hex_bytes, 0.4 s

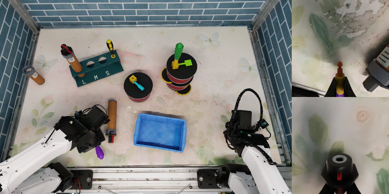R 372 828 148, 39 90 20, 51 -3 -86, 20. L -212 804 129, -1 100 4, 88 -1 47, 14. Camera 845, -1 93 37, 100 1 0

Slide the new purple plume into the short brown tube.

8BA6AE7568847914B8E998BA95267F7DE9E4ABADF0
